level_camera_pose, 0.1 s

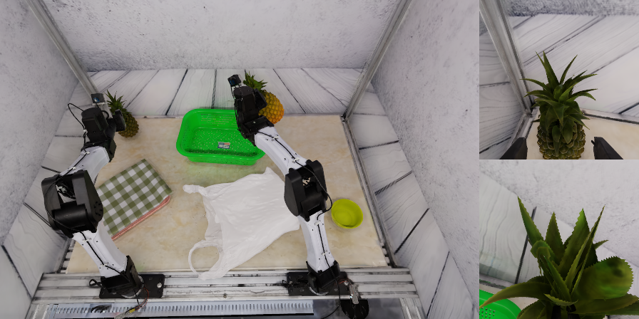R 50 644 721, 19 22 96, 80 -60 -1, 7. L -496 705 680, -24 28 93, 97 4 24, 49. Camera 923, 0 83 55, 100 0 0
R512661430519522596580440499007 L376676420476528593597504524049

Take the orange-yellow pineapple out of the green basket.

R521654430516517597586449495000 L376676420476528593597504524050
